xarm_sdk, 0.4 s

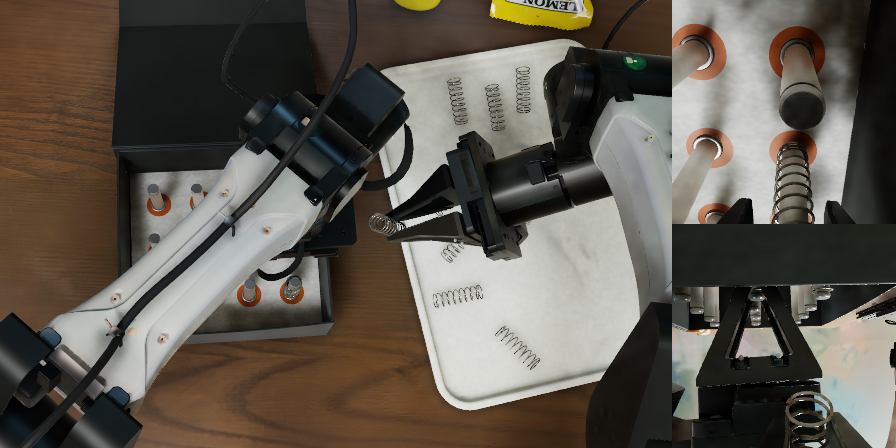R 338 -131 151, -19 84 -51, -98 -20 4, 14. L 347 -39 73, 2 0 -100, 8 -100 0, 26. Camera 158 1 872, 24 -10 -96, 0 -99 11
right.set_servo_cartesian([337.9, -131.0, 151.3, 176.0, 59.3, -81.8])
right.set_gripper_position(131)
left.set_servo_cartesian([346.7, -39.5, 73.0, 179.9, -0.9, 4.8])
left.set_gripper_position(249)

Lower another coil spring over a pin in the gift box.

right.set_servo_cartesian([345.9, -142.8, 147.6, 179.6, 60.7, -78.5])
right.set_gripper_position(0)
left.set_servo_cartesian([343.1, -38.5, 116.5, 178.5, -1.3, 5.1])
left.set_gripper_position(259)
